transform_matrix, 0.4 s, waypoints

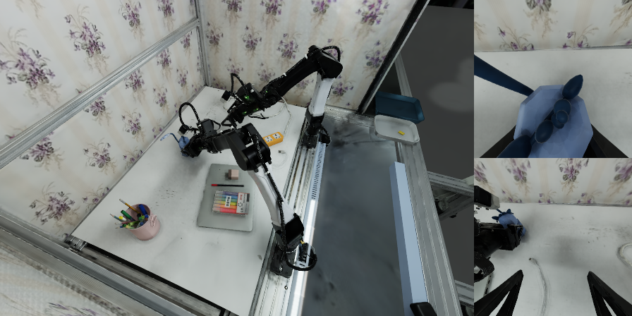R 412 -139 132, 81 7 -58, 9 -100 0, 94. L 555 33 39, 85 0 -52, -1 -100 -1, 59. Camera 82 574 770, 23 -59 -77, -93 -36 0
right matrix: 0.578 0.091 0.811 0.412 0.052 -0.996 0.075 -0.139 0.815 -0.001 -0.580 0.132; gripper: 0.094
left matrix: 0.522 -0.007 0.853 0.555 -0.015 -1.000 0.001 0.033 0.853 -0.013 -0.522 0.039; gripper: 0.059

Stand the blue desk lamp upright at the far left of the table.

right matrix: 0.581 0.092 0.809 0.412 0.052 -0.996 0.076 -0.139 0.812 -0.002 -0.583 0.132; gripper: 0.095
left matrix: 0.506 -0.013 0.862 0.551 -0.014 -1.000 -0.007 0.032 0.862 -0.008 -0.506 0.072; gripper: 0.018
